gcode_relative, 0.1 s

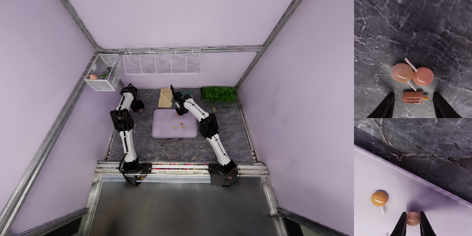R 440 -20 24, 8 5 -100, 48 -88 -1, 20. L 484 365 13, -2 -1 -100, 56 -83 -1, 51. Camera 0 0 850, 44 3 -90, 1 -100 -3

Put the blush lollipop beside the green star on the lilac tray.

T1 G91 G1 X0.0 Y0.0 Z0.0 A0.0 B0.0 C0.0 S14.7
T2 G91 G1 X0.5 Y0.0 Z0.0 A-0.1 B0.0 C0.0 S51.8
